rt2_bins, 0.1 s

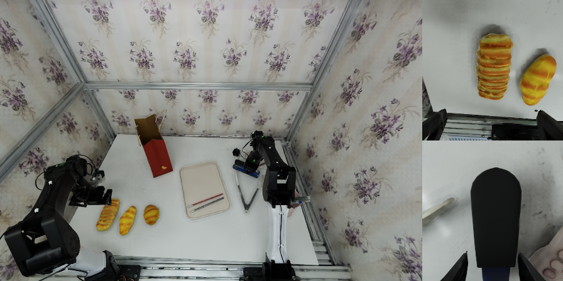R 485 -276 40, 9 14 -99, 89 -46 1, 54. L 233 407 129, -2 0 -100, 4 -100 0, 94. Camera -87 -67 873, 68 0 -73, 1 -100 1

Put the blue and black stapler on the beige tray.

0 128 128 128 128 127 127 135 128 128 128 128 128 128 1
